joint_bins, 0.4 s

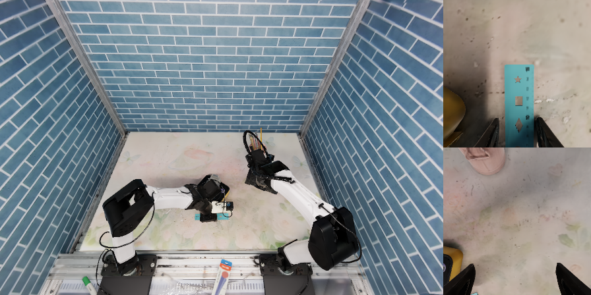R joints 24 80 62 -54 18 43, 296 -236 152, 39 -17 -90, -39 -92 1, 87. L joints -53 108 60 -22 12 34, 201 -24 14, 2 -37 -93, -100 -1 -1, 39. Camera -135 -42 899, 65 -1 -76, -1 -100 1

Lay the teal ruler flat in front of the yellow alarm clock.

128 128 128 128 128 128 242 128 113 137 105 128 128 121
